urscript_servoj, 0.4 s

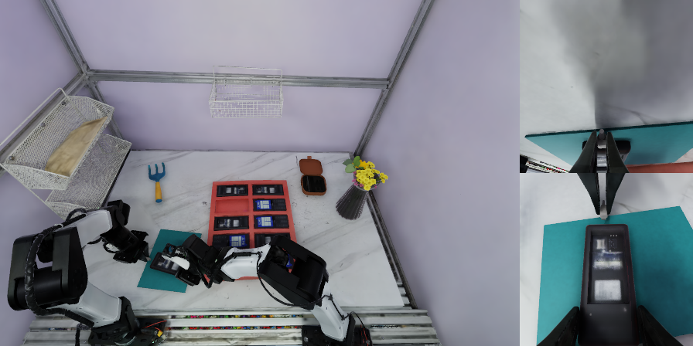R joints 67 121 71 5 -7 -8, 188 188 22, 15 68 -72, 97 -23 -1, 55. L joints 16 90 47 -53 12 -62, 215 326 22, -6 -23 -97, 98 -21 -1, 9. Camera -98 -54 862, 65 0 -76, 3 -100 3
servoj([1.1647, 2.1034, 1.2331, 0.0803, -0.1191, -0.1379]) # right
rq_move(107) # right
servoj([0.2802, 1.5779, 0.8162, -0.9282, 0.2039, -1.0759]) # left
rq_move(231) # left

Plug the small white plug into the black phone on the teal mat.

rq_move(146) # right
servoj([0.2641, 1.5723, 0.8035, -0.9234, 0.2087, -1.0930]) # left
rq_move(255) # left
